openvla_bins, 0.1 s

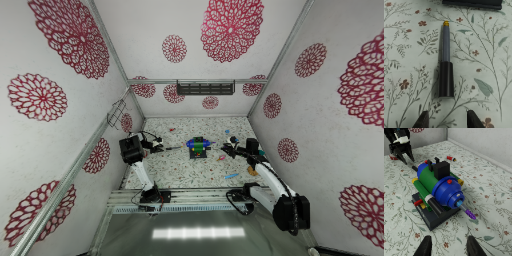R 225 133 789, -78 -16 61, 55 -63 54, 35. L -255 173 951, 77 31 57, 18 74 -65, 38. Camera 878, 0 -65 -76

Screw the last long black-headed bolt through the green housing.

128 128 128 128 128 128 97 128 128 128 128 128 128 107
